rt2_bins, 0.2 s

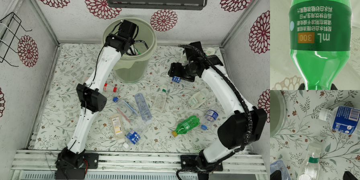R 405 -181 172, 35 22 -91, -9 -96 -26, 76. L 586 97 192, 70 7 -72, -56 68 -48, 29. Camera -25 38 860, 44 -1 -90, 1 -100 2

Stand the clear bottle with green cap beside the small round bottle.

0 124 139 117 117 148 120 49 130 127 120 128 130 128 210
